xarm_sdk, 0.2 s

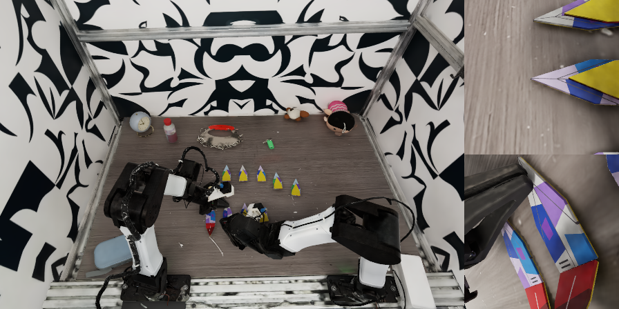R 188 102 40, 52 57 -64, -42 -48 -77, 34. L 273 107 16, 2 -77 -64, -100 -2 1, 2. Camera -148 70 882, 60 1 -80, 1 -100 -1
right.set_servo_cartesian([187.7, 102.0, 40.0, -129.5, -0.3, -42.0])
right.set_gripper_position(307)
left.set_servo_cartesian([273.2, 107.4, 15.8, 179.5, -50.5, -88.2])
left.set_gripper_position(17)

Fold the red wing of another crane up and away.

right.set_servo_cartesian([188.6, 104.4, 44.4, -129.2, -0.1, -41.7])
left.set_servo_cartesian([270.2, 110.8, 9.9, 178.1, -49.0, -87.0])
left.set_gripper_position(14)
